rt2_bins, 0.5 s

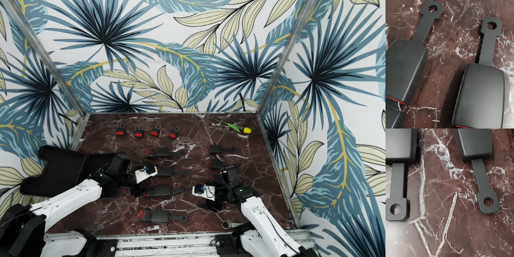R 164 -147 97, 14 70 -70, 99 -14 6, 66. L 246 80 88, 21 -66 -72, -96 -29 0, 72. Camera -74 -72 894, 61 -6 -79, -4 -100 4

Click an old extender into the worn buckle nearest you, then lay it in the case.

0 136 88 126 108 129 135 72 171 116 128 118 123 161 58
